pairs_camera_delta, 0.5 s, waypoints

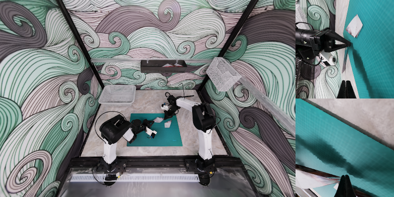R 163 189 858, -40 73 56, 82 1 57, 0. L 45 203 795, 80 -24 55, -21 75 63, 1. Camera 800, 0 -65 -76

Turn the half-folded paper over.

R: position x=+9 y=-8 z=+1 rotation rx=-0.2 ry=-1.7 rz=+0.8 grip=+1 | L: position x=-3 y=+11 z=+9 rotation rx=+0.4 ry=-0.3 rz=+0.0 grip=-1
